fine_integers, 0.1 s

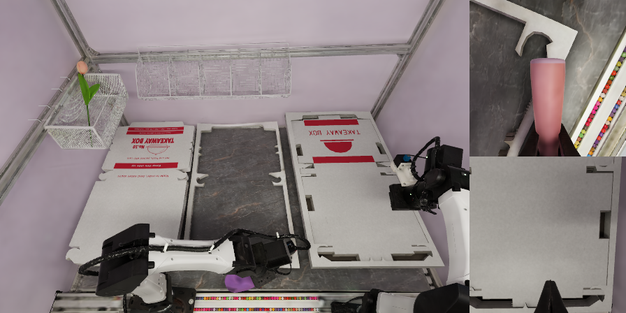R 279 -366 211, 34 3 -94, 8 -100 0, 0. L 99 -3 65, 15 -27 -95, -87 -48 0, 18. Camera -93 46 876, 60 8 -79, 9 -100 -3
27865,-36564,21065,-30774,-1300,-5347,0,9929,-268,6461,25436,-14999,4105,1829

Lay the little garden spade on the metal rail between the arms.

27839,-36558,21054,-30776,-1301,-5338,0,6767,-1520,6242,23858,-16726,4181,0
